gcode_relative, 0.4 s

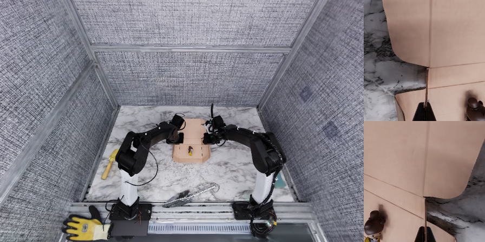R 388 -93 44, 25 42 -87, 22 -90 -37, 2. L 384 79 51, 28 -19 -94, -12 -98 16, 2. Camera -129 60 881, 64 -1 -77, 0 -100 1

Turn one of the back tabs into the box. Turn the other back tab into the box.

T1 G91 G1 X-6.9 Y0.3 Z-0.2 A-0.3 B-9.6 C0.0 S0.0
T2 G91 G1 X-10.2 Y1.1 Z-0.3 A0.2 B-9.0 C0.1 S0.4
